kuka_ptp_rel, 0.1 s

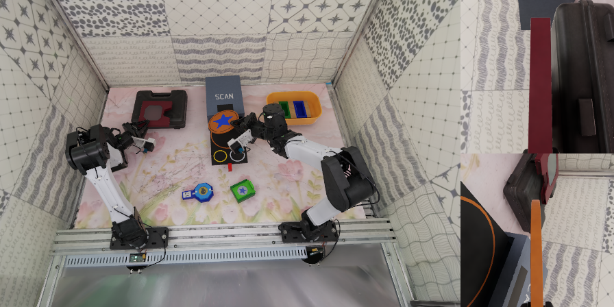R joints 26 87 48 15 -28 -103, 364 -49 186, 52 77 -36, 20 30 93, 6. L joints 20 125 46 72 61 97, 453 318 87, 75 -66 -6, -5 3 -100, 13. Camera -187 -10 941, 49 -2 -87, -4 -100 0

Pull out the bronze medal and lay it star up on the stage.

R: PTP_REL {A1 0.83, A2 0.36, A3 0.59, A4 -0.89, A5 1.63, A6 0.21}
R: GRIP(0.0)
L: GRIP(0.0)
